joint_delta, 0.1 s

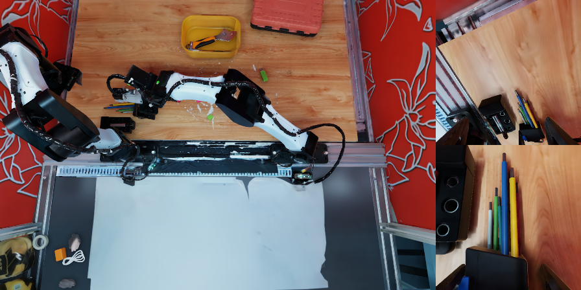R joints 70 143 114 -27 -13 -18, 174 272 15, -2 58 -82, 100 3 -1, 77. L joints 39 79 65 -75 -5 -29, 171 454 141, -3 7 -100, 93 -38 -5, 78. Camera -131 -15 843, 19 0 -98, 1 -100 0

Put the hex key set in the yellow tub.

R505513526478490498501 L500500500500500500501
